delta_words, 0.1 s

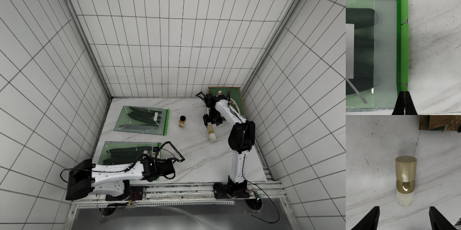R 291 800 532, 15 99 -2, 99 -15 7, 67. L -61 836 259, 4 90 44, 100 -4 0, 0. Camera 909, 3 79 61, 100 -3 0

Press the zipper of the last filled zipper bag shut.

R right 0 open 1 L left 10 down 26 near 31 tipnear 1 tipleft 2
